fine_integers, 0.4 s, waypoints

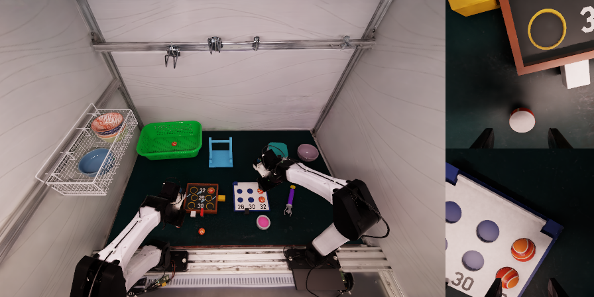R 300 -143 90, 24 13 -96, 48 -88 0, 41. L 159 262 59, 18 -6 -98, -28 -96 1, 46. Camera -129 57 874, 65 0 -76, -1 -100 -1
29960,-14289,8988,-29530,-7471,-4131,4133,15879,26240,5924,30586,-4333,2861,4604

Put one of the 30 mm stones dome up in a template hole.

29986,-14276,8994,-29528,-7469,-4143,4142,15066,26596,5493,30831,-4132,2517,4562
